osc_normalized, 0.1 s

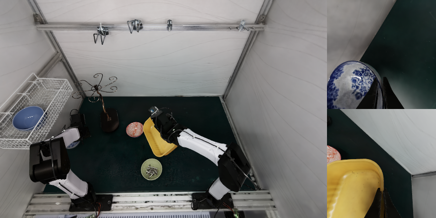R 376 -68 206, 85 2 -53, 35 -77 54, 6. L 357 471 63, 37 50 -78, 54 -80 -26, 8. Camera -136 -46 883, 65 -2 -76, -2 -100 1

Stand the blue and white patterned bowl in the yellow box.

[0.033, -0.037, -0.057, 0.088, 0.031, -0.055, 1.00, -0.004, -0.087, 0.023, 0.000, -0.004, -0.073, 1.00]
